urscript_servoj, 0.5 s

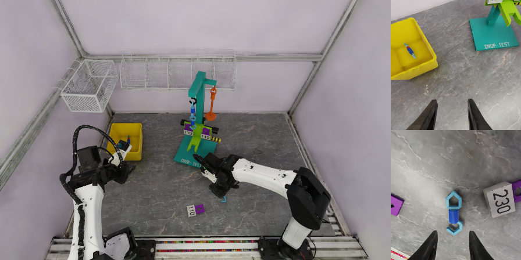R joints 49 102 70 -55 1 4, 216 -62 59, 4 3 -100, 70 -71 1, 39. L joints 21 58 51 -48 30 37, 271 319 195, 64 -28 -72, -43 -90 -2, 40. Camera -102 56 877, 63 -1 -77, -1 -100 1
servoj([0.8484, 1.7726, 1.2170, -0.9659, 0.0183, 0.0700]) # right
rq_move(147) # right
servoj([0.3701, 1.0111, 0.8937, -0.8400, 0.5225, 0.6532]) # left
rq_move(146) # left

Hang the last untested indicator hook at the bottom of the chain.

rq_move(146) # right
servoj([0.3804, 1.0105, 0.9241, -0.8841, 0.5560, 0.6710]) # left
rq_move(144) # left
